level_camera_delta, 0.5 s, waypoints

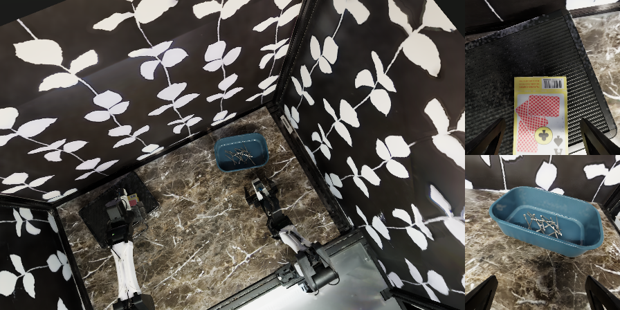R 113 1330 215, -39 43 82, 88 -10 47, 94. L -420 1315 111, -15 87 46, 95 0 30, 86. Camera 1415, 1 97 25, 100 -1 0

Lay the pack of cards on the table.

L499518502500500500501
